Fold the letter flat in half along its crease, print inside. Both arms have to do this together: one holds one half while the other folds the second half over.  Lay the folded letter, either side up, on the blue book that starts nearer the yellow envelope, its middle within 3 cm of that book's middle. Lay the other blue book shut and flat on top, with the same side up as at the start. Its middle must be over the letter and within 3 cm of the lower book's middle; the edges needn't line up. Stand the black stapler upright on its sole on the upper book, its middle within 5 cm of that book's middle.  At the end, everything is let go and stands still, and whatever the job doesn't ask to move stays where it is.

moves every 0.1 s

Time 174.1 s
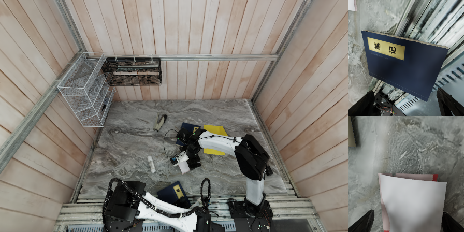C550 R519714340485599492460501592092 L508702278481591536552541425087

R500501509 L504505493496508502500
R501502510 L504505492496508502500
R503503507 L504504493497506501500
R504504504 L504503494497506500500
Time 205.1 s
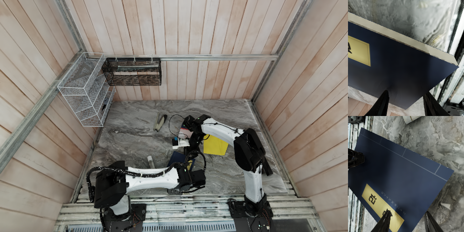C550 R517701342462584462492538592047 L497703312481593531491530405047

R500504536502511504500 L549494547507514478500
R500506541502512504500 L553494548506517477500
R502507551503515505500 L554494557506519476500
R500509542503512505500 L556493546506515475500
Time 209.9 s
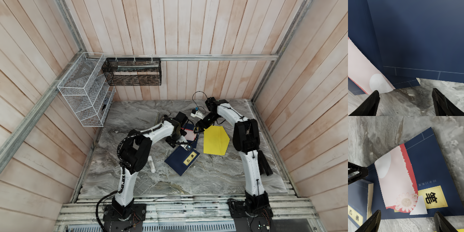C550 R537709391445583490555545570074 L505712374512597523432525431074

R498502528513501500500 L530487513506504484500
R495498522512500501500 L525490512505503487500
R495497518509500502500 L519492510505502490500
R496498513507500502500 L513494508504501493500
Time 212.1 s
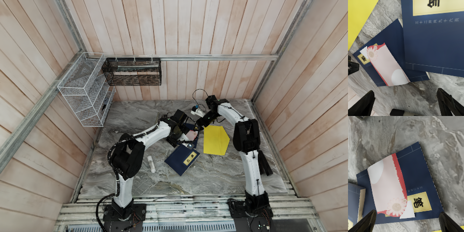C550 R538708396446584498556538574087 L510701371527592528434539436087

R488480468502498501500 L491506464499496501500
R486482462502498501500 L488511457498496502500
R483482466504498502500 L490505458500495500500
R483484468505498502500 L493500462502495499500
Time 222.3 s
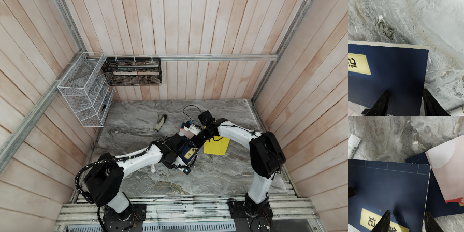C550 R525702364446584505555530578047 L501705340520595526437533430047

R503514506493497501500 L517498527503502496500
R504514506492497501500 L517497526503503496500
R503514505492497501500 L517497525503503496500
R503513504491497501500 L516498524503503496500
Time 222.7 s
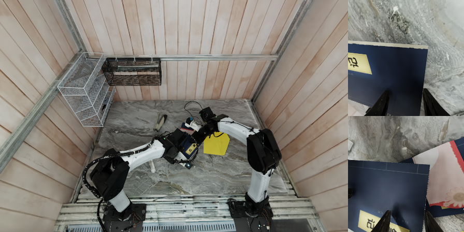C550 R527702371447584507555528579047 L504704346521594527438534430047

R503513503491497502500 L516500523502503497500
R503514502490497502500 L515501523502503497500
R503514502490498502500 L515501523502504497500
R503514501490498502500 L514502523502504497500
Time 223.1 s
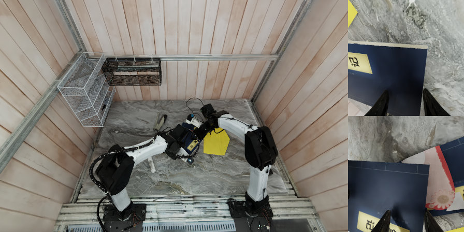C550 R529702376447585507555527579047 L506704351521594527438535430047

R502514501489497502500 L514502522501504497500
R502515500489497503500 L514503522501504498500
R502515500489497503500 L514504521501503498500
R503515498489497503500 L514504520501504498500
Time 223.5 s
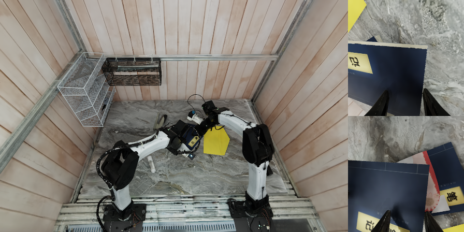C550 R531702382447585508555527579047 L508703358521594528438535430047

R502515498488497502500 L513504520501504498500
R502515499488497502500 L513504520500504498500
R502516498488497502500 L513505520500504498500
R503517497488498503500 L513506519500504498500
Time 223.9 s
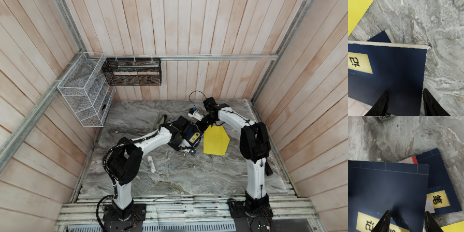C550 R533701389447585509555526579047 L510703364521593529438536430047

R503518496487498503500 L513507518500504498500
R502517496487497503500 L513506518500504498500
R502517497487497502500 L513506519500504498500
R502517496487497502500 L513507518499504498500
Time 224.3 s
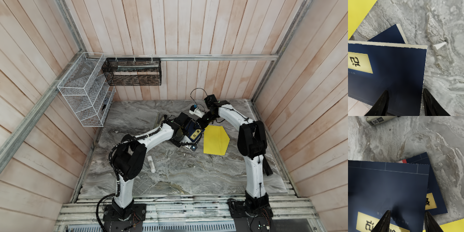C550 R535701395447584509555526580047 L512703370521593529438536430047

R503518495487498502500 L513507518499504498500
R503519495487498502500 L513508517499504498500
R503520494486498502500 L513509516499504498500
R502520494486497502500 L513510516499504498500
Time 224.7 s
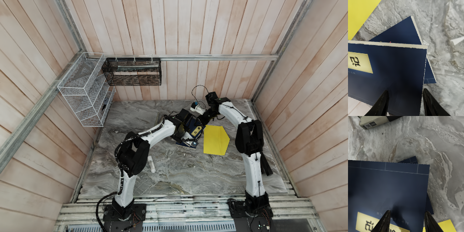C550 R537701401447584510555525580047 L514703376521593530438536430047

R501525491486498502500 L512514513499504498500
R501529487486498502500 L510518510498504498500
R499533482485498502500 L509522504498504498500
R498534481486498502500 L508523503499503498500
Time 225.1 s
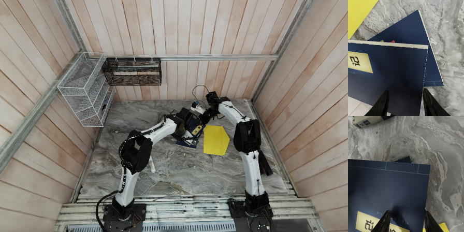C550 R538703403447585509555526580047 L514705378521593529438536430047

R497532481487498502500 L508523502500503498500
R498532481487498503500 L508523503500503497500
R498533480487498503500 L508525502500503497500
R497535479487498502500 L507527501500504498500
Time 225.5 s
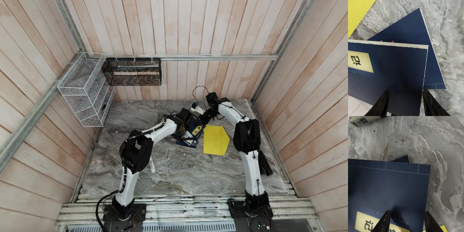C550 R538706403447584509554525580047 L515707379521593529438536430047

R496533478486498502500 L507525500500504498500
R496529478486498502500 L506522500499503498500
R497526478486498502514 L505520499499503498513
R497523479487498502513 L504520497500503498513
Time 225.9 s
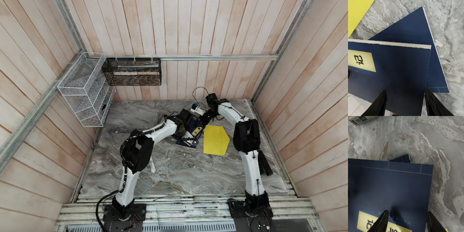C550 R538707403446584508554526580053 L515708380522593530438537430053

R498521480487499502521 L501521493498503499521
R499519482488499501514 L496522488497503500514
R502516485489500500514 L495516486496504501514
R505513489490500499506 L493512483494504502507
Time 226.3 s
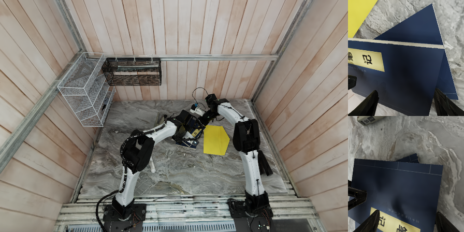C550 R536706400444583503551532580079 L517709382525591533439542432079

R506509493492500498500 L492504483494503502500
R508506497493501498500 L491499482494503503500
R508511496494501497500 L491499482494503503500
R509517496493501497500 L491501481493503503500
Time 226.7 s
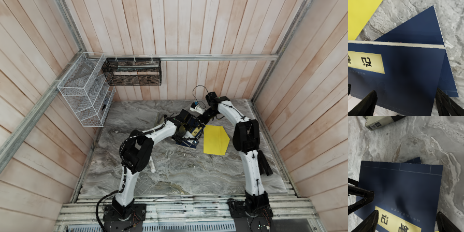C550 R536702400443582502551533580080 L517707381526590534439543433081

R509521495493501496500 L490505482493503503500
R509521496494501496500 L491506482493503503500
R509521497494501497500 L491506483493503503500
R509521497494501497500 L492506482494503503500
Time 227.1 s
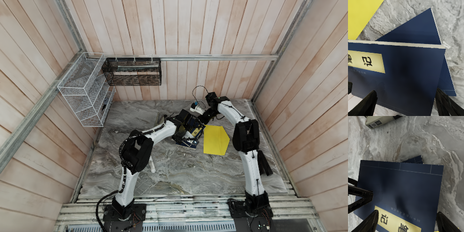C550 R536704399443582500550535579080 L517707381526591533439542433081

R509519498495501497500 L492506484494502503500
R508513500497501497500 L493507486495502503500
R507505502 L493511489495501503500
R507499505 L493513491495500503500
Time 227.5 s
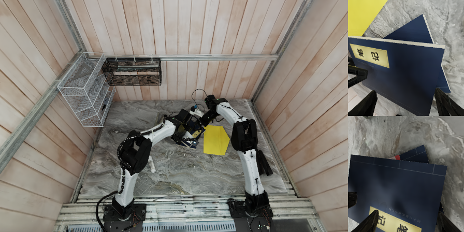C550 R536708397444583495551539577080 L516706379527591531438541434081

R506498507503502499500 L494512492496500504500
R506498508503502499500 L494510494496500503500
R506499508503502498500 L494510494496500504500
R506499507503502498500 L494509494497499504500
